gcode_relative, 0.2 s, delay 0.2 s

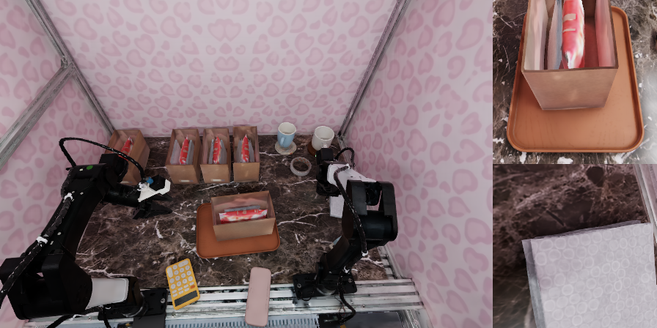R 311 -432 71, 14 -50 -85, -40 -82 41, 0. L 224 171 233, 1 -78 -62, -100 -1 0, 39. Camera -137 -26 881, 61 -7 -79, -10 -100 1

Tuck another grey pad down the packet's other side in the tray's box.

T1 G91 G1 X-25.9 Y-38.2 Z-3.5 A1.6 B-1.6 C0.7 S0.0
T2 G91 G1 X0.0 Y0.0 Z0.0 A0.0 B0.0 C0.0 S40.4
